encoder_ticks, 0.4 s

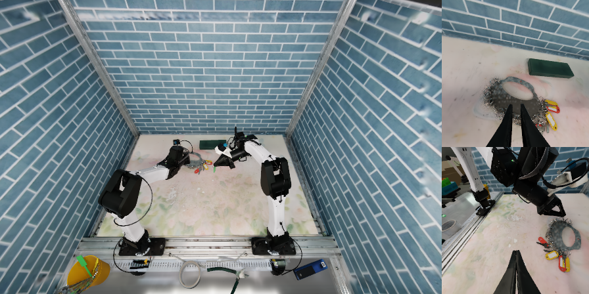R joints 17 121 101 -68 -68 -81, 347 -34 186, -26 89 -36, 96 24 -11, 2. L joints -22 103 58 11 -14 -23, 468 159 112, 83 -7 -55, 4 -98 19, 14. Camera -131 -50 894, 65 -1 -76, -1 -100 1
2243,3428,3201,1271,1271,1121,2,1801,3226,2707,2169,1888,1789,14

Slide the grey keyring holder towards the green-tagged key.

2243,3428,3201,1270,1271,1121,0,1802,3352,2815,2107,1781,1544,8
